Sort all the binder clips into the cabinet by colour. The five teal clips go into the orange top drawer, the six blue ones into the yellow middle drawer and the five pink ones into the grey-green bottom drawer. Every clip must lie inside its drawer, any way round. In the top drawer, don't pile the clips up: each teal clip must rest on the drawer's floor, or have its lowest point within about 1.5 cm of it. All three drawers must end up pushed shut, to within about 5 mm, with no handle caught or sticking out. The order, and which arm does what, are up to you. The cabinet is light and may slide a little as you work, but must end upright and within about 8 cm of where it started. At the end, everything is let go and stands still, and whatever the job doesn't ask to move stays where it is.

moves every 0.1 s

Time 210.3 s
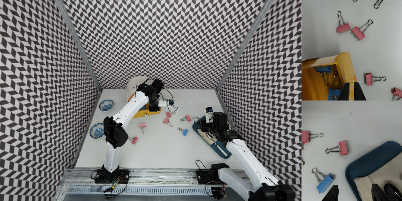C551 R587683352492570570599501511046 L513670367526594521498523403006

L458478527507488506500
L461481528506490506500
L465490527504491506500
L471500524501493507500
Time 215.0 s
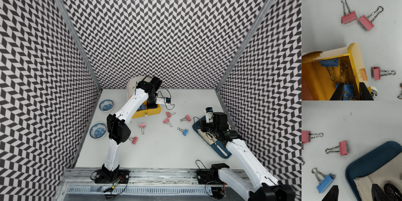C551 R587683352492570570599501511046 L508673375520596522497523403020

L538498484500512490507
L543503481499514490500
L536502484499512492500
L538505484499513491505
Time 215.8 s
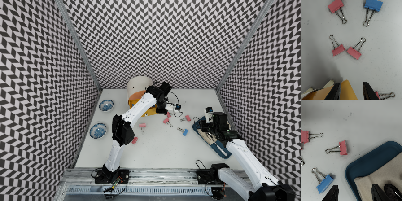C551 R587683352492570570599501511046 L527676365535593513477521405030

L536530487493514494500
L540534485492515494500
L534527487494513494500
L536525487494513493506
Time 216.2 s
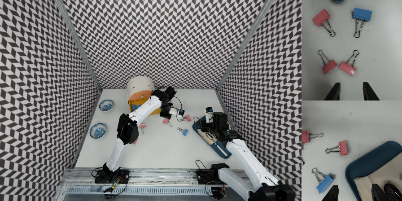C551 R587683352492570570599501511046 L535687361537593501466514407031

L537522488495514492506
L541526487494515491500
L534522488494513492500
L533525486494513492500
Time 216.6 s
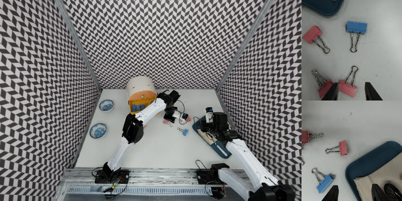C551 R587683352492570570599501511046 L544695358540591491456511411035

L532522487494512492500
L533521488495512491500
L532521487495511492500
L525521487496509494500
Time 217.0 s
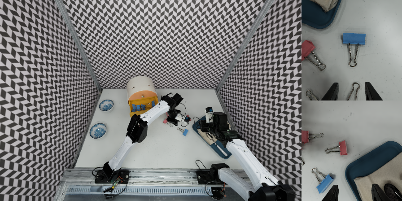C551 R587683352492570570599501511046 L550702355543589484449509415035

L520517490497506495500
L517514493498504495500
L514514493498503495500
L512517492497503497500
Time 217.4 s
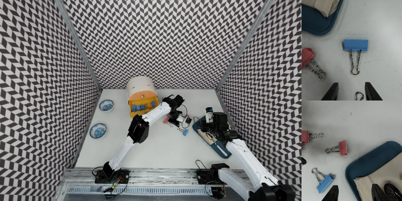C551 R587683352492570570599501511046 L553704355545588484447511416035

L511518491496503498500
L512515492497503497500
L512516492497503497500
L511514492497503497500
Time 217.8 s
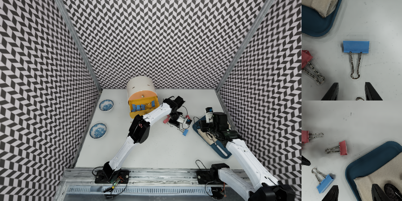C551 R587683352492570570599501511046 L555706355545588483447512416035

L508514491496502498500
L507514491496502499500
L506514490496502499500
L506512491496502499500
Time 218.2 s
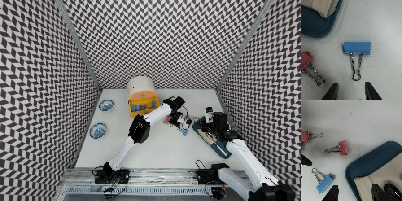C551 R587683352492570570599501511046 L555707355546587483447512416035

L505512491496502499500
L505510491496502499500
L505510491496502499500
L505510491496502499500
L505510491496502499500
L505510491496502499500
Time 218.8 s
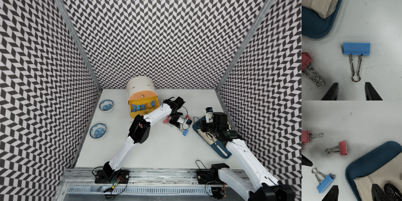C551 R587683352492570570599501511046 L555708354546587483446512416035

L505509492496502500500
L503508494497502500500
L501504497
L501497500
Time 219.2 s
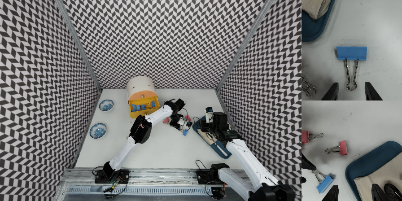C551 R587683352492570570599501511046 L556712352545587479445509417035

L501494501
L501494501
L501494501
L501494501
L500494501
L501494501
L501494501
L500494501
L501494501
L500494501
L501494501
L502496502496502493500
L504498502492505486500
L505501502492505487500
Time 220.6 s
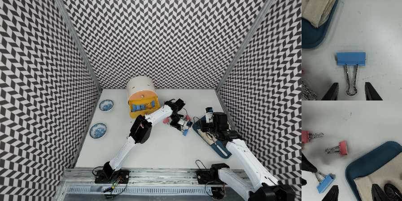C551 R587683352492570570599501511046 L558711350550583474443509418035

L503506502494503490500
L503508503497502494500
L504506501498501495500
L505505502499501496500
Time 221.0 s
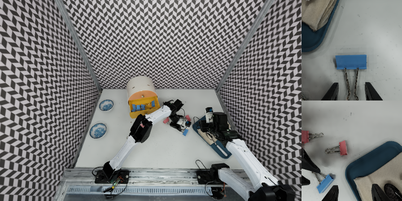C551 R587683352492570570599501511046 L559713350554578470442509419035

L504506501499501497500
L503508501499501497500
L502507501
L502507501
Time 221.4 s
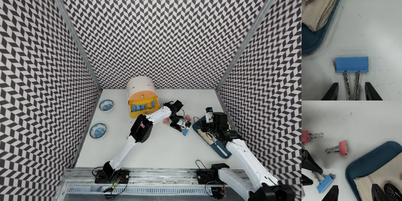C551 R587683352492570570599501511046 L560715350555577469442509419035

L502507502
L502509502
L501511501
L502511500
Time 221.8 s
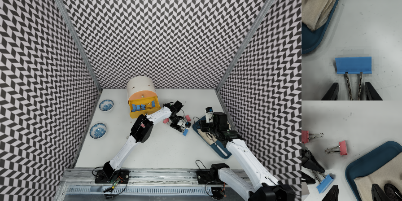C551 R587683352492570570599501511046 L561717351556577469442510419035

L501508500
L502507500
L501507499
L502509499
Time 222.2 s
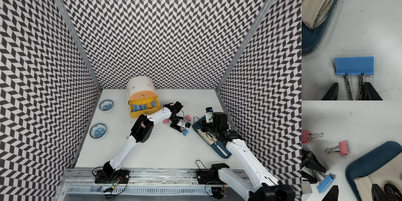C551 R587683352492570570599501511046 L561719351557576469442511419035

L501512498
L500514498
L499517498
L498517499499499503500
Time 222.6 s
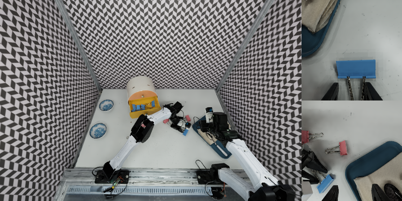C551 R587683352492570570599501511046 L563719351559574469442512420035

L500500500500500500500
L500500500
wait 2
L497501498
L494501497
L494501497500500500472
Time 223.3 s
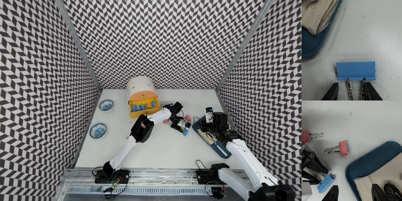C551 R587683352492570570599501511046 L563719350560573468442513420035

L494501498500500502472
L495500502502499502485
L495500502502499502487
L495500502502499502487
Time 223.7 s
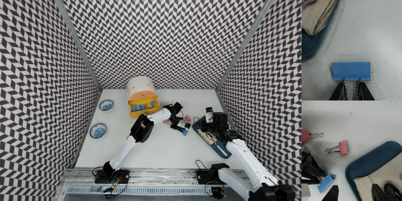C551 R587683352492570570599501511046 L562719349560572467441512420021

L495500502502499502487
L489486506502499503490
L482472509502499503490
L476457512502498503490
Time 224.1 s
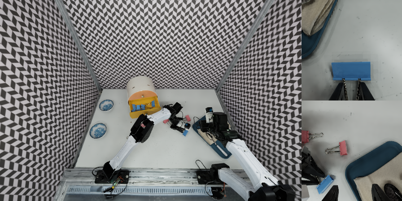C551 R587683352492570570599501511046 L561719348559573465440510420021

L473443515503498503490
L469427517506492505490
L477432516508493503490
L474427511510490505490
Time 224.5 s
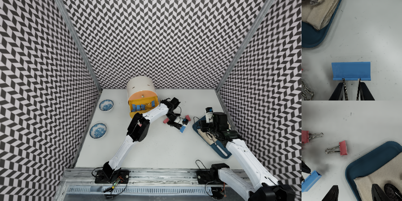C551 R587683352492570570599501511046 L555707351557576468443508418021

L470430507509486509490
L463431505509481514490
L457432506509478516490
L453433508510477516490
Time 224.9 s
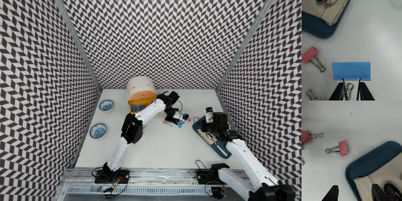C551 R587683352492570570599501511046 L547690352551584481454508412021

L447439514510476516490
L444442519511475515490
L443449524511476514490
L442454527511477512490
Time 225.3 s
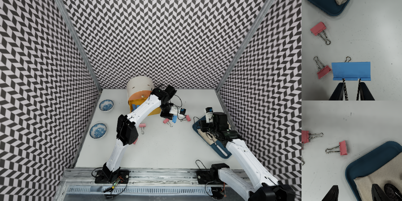C551 R587683352492570570599501511046 L534679356541591495470509405021

L446459526511479510490
L447463525511481509490
L448463526511482508490
L448462528512483507490
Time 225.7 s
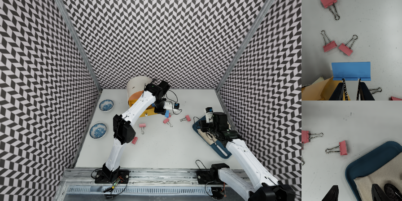C551 R587683352492570570599501511046 L523675362532595504483510402021

L448462529513483507490
L447465528513483507490
L447465527513484507490
L448465527513484506490
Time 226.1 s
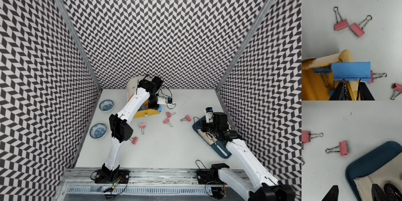C551 R587683352492570570599501511046 L511672371524596513495515401021

L451464526514485505490
L456467523513486504490
L461469518512488504490
L470469513511491503490
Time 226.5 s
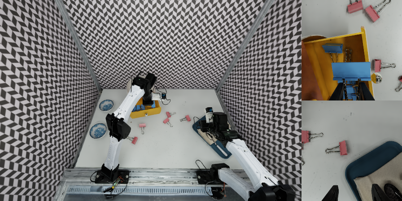C551 R587683352492570570599501511046 L499670379517596521505521402021

L475472511511492502490
L478477510511493501490
L479481510510493501490
L480482511510493501490
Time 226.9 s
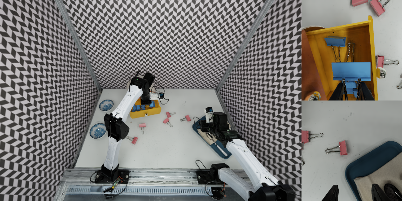C551 R587683352492570570599501511046 L496670380514596524508523403021

L483481513511493500490
L483482512510494500490
L483481511510494500490
L483479512510494500490
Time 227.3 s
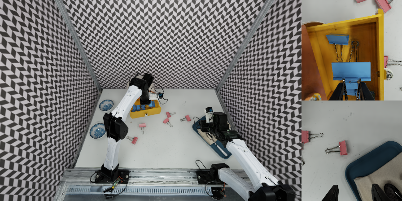C551 R587683352492570570599501511046 L495673382513596525510524403021

L484478509510494500490
L486476507509495500490
L487475505509495500490
L487474505509496500490
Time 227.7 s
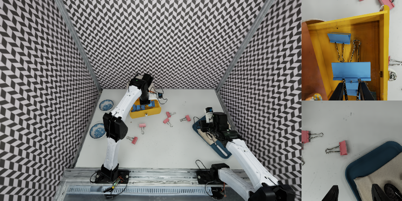C551 R587683352492570570599501511046 L494673383513596526510525404021

L487475505509496500490
L487475505508496500490
L487475504508496500490
L487475504508496500490
L487475504508496500490
L487475504508496500490
L487476504508496500490
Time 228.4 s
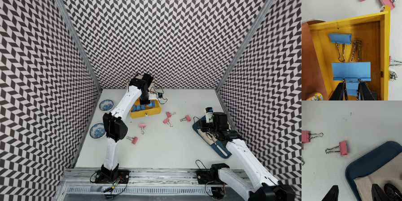C551 R587683352492570570599501511046 L494673383513595527511526404021

L487475504508496500490
L489478504507496500490
L491483503506497500490
L493486503505497500490
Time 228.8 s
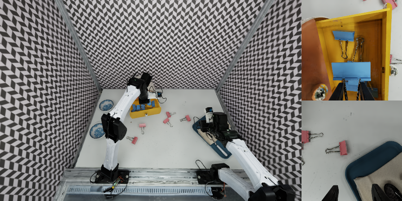C551 R587683352492570570599501511046 L493670383513595529511528405021

L493486504505497500490
L493486503505497500490
L493486503505497500490
L493486503505497500490
L493486503505497500490
L493486503505497500490
L493487503504497500490
L495490502503498500490
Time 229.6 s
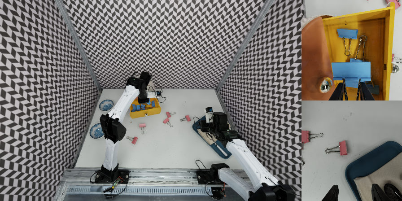C551 R587683352492570570599501511046 L491668384512594532513531406021

L497495502
L499498501
L500498501
L500498501
L500507502499504495490
L500516502497508490490
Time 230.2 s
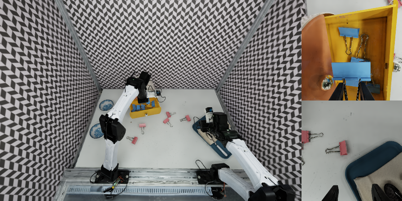C551 R587683352492570570599501511046 L490669384513594532514530406021

L502524502496511487490
L508526504497513485490
L517526505500512488490
L521526505501510490490
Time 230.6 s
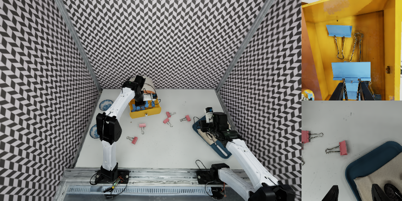C551 R587683352492570570599501511046 L488679384523594526511524403021

L522525506502508493490
L521524506503506494490
L518519505503505496490
L515516504502504496490
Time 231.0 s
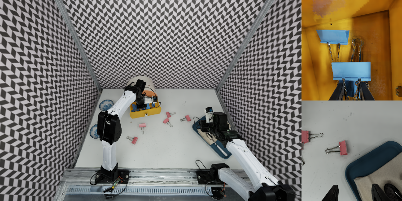C551 R587683352492570570599501511046 L490687386525593526510524404021

L514507502502504497514
L513504500501504497512
L512503498500504497509
L511504496499504498500
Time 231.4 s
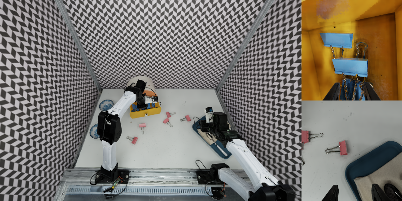C551 R587683352492570570599501511046 L491687387527592529510527404032

L510504495498504498500
L510504495498504498500
L510504495498504498500
L510504495498504498500
L510504495498504498500
L510504495498504498500
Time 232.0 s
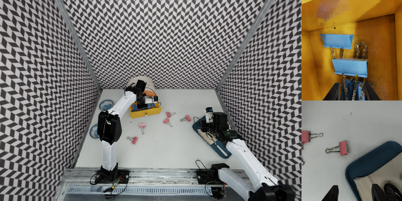C551 R587683352492570570599501511046 L492687387527592529510527404032

R485500500502500501500 L506493494498504499500
R470500501504499501500 L500482494499503499500
R458500502506499502500 L495472495
R473501502505502501500 L495475497
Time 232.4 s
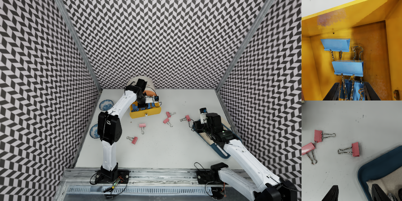C551 R576683351486568572598501518046 L493683386529592527507526404032

R477501505505506501500 L493472496
R475501506506506501500 L491470494
R465501506507505501500 L489463494
R476500505507505502500 L490472496
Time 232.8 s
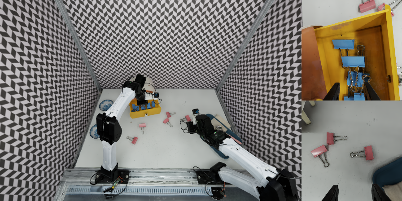C551 R564684351485566574598501520046 L493673385531591529506528404032

R478499507508506502500 L489484489
R475497507509506502500 L488493482497499501500
R465498507509505502500 L488490479
R475498506507505502500 L490489483
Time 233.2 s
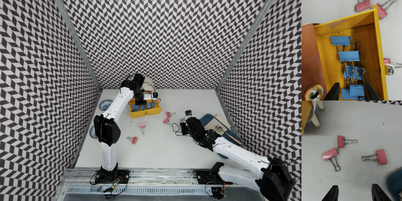C551 R556685352484562577598500521046 L491671382530592527506526404032

R476493508508506503500 L486492481501495498500
R471488510510506504500 L481501476499491497500
R460488510511504504500 L477507471497487495500
R469488509510504504500 L483499486500488495500
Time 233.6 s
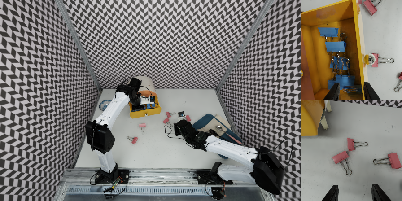C551 R544687352483559579598498522046 L486671371530592527512524404032

R471486510510505505500 L482494492500486494500
R469485510511505505500 L479493493499484494500
R458486510511504505500 L473496487496482494500
R469488508509504504500 L478495490497486495500
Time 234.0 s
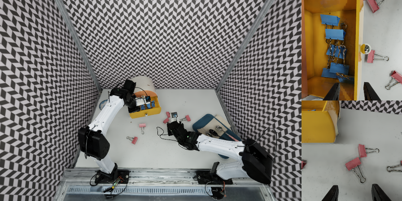C551 R532686353482553583597498522046 L480669368530590530526523406032

R471488508509504504500 L479493490497486495500
R469487508510504504500 L478494487495485495500
R458489508511503504500 L472496483493482494500
R469491506509503504500 L478497486494486496500
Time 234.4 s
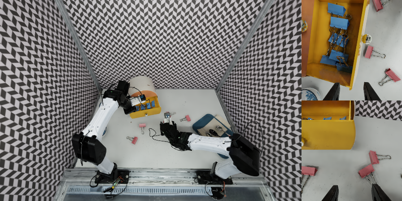C551 R521686354480547586597498523046 L474666365530589533539520410032

R470491506509504504500 L478496485494486496500
R468489507509504504500 L477497484493485495500
R457489507510503504500 L471497481491483494500
R469492504508503503500 L478498485493486496500
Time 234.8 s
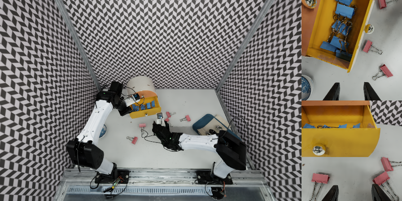C551 R510685355479541589597499524046 L466663362529589534552515416032

R471493504508503503500 L479497484493486495500
R471492505508504502500 L480498483493487495500
R465492506509503502500 L476498483492485495500
R468495503508502501500 L479498484493487496500
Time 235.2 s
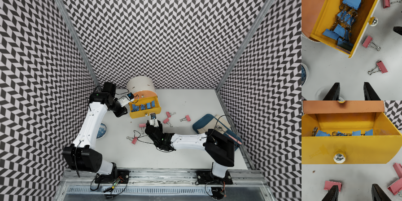C551 R499684356478536591597500523046 L460661358529589534563509423032

R479497507506502500500 L482498484493488496500
R487497512505503500500 L484499486493489496500
R491496514504503500500 L485499487494490496500
R494498514504503500500 L487499488495491497500
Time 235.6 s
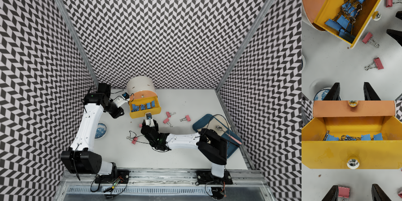C551 R494684358477533592597500524046 L456660355528590534570505429032

R496500513503503499500 L489499490495492497500
R497501513503503499500 L490499490496493497500
R497501513502502499500 L490500491496493497500
R496500512 L490499492496493497500
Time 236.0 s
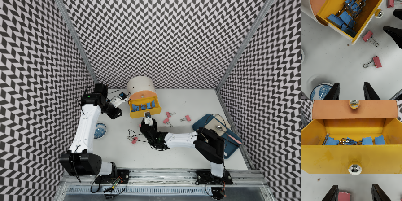C551 R493684360478532592597499523046 L453659353528590534574502433032

R496500511 L492499492496494498500
R496501508 L494501494496496498500
R498502505 L496500496497497499500
R498503504 L497500497498497499500
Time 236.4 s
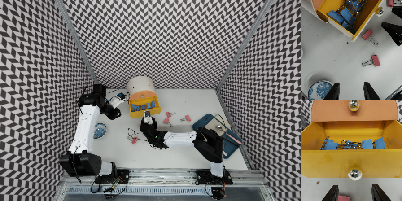C551 R492684362479531593597499523046 L452659352528590533575500434032

R498503503 L497500498498497499500
R498502503 L497500498498497499500
R498503503 L497500498
R498503504 L497500498
R498502503 L497500498
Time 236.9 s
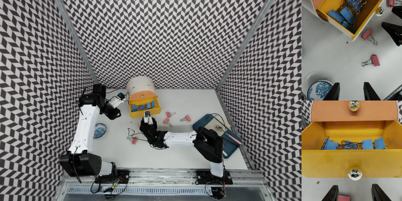C551 R492684362479531593597499523046 L452659352528590532576499435032

R498503504 L497499498
R498503504 L498499499
R498503503
R498502503
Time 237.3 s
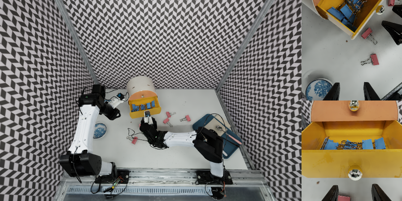C551 R492684362479531593597499523046 L451660351528591531577498436032

R498502503 L500498501
R498503504 L500498502
R498502504 L500498502
R498503504 L500498502
R498503503 L500498502
R498502504 L500498502
R498502503 L500499502
R498503503
R498502503
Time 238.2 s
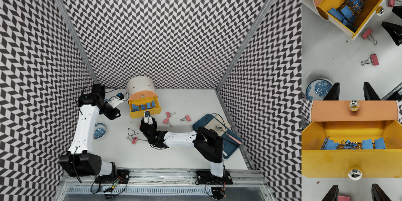C551 R492684362479531593597499523046 L451659351528590532577498436032

R498502503
R498502503
R498502503
R498502504
R499502503
R500502503
R500500502
